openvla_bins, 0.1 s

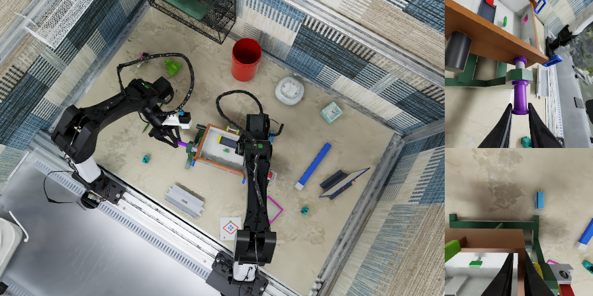R 101 0 1079, 6 -2 100, 95 31 -5, 17. L -161 -21 1101, 52 72 46, -28 65 -70, 24. Camera 1189, 0 -18 -98

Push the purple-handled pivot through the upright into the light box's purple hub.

128 128 128 128 128 128 44 128 128 128 123 127 128 2
